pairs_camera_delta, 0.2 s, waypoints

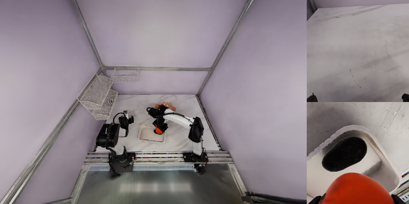R 59 237 795, 1 72 70, 73 47 -50, 74. L -277 153 950, -14 -41 90, 99 -2 15, 93. Camera 890, 2 -64 -77

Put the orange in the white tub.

R: position x=-2 y=+15 z=-18 rotation rx=-1.0 ry=+1.7 rz=-0.2 grip=-6 | L: position x=+0 y=+0 z=+0
